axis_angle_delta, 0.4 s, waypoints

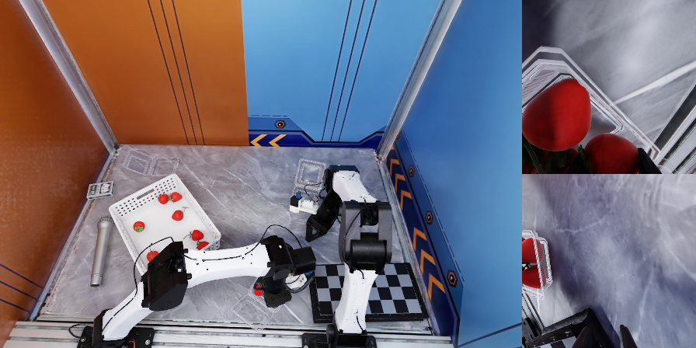R 300 -243 79, -31 38 -87, 74 -47 -47, 22. L 119 -125 39, -13 1 -99, -93 -34 12, 37. Camera -141 -108 920, 64 3 -77, 3 -100 -1

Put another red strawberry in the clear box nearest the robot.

right position: 0.0 0.0 0.0; rotation: -0.48 -0.59 0.65 0.1
left position: 0.0 -0.1 0.0; rotation: -0.62 -0.24 0.75 0.3; gripper: 2.8
